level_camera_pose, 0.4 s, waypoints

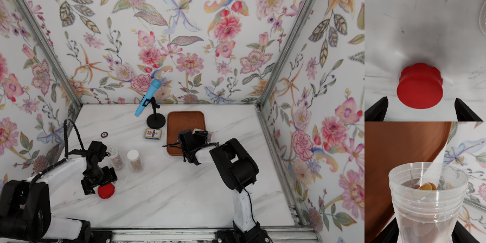R 121 826 587, 44 44 78, 2 -88 48, 63. L -341 844 336, 2 100 -1, 86 -1 52, 88. Camera 894, 0 76 64, 100 0 0
R530706397544544578502412548063 L415711334502600499586499552088

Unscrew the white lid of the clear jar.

R533696398545542579471423557045 L424685341500600499597500525088
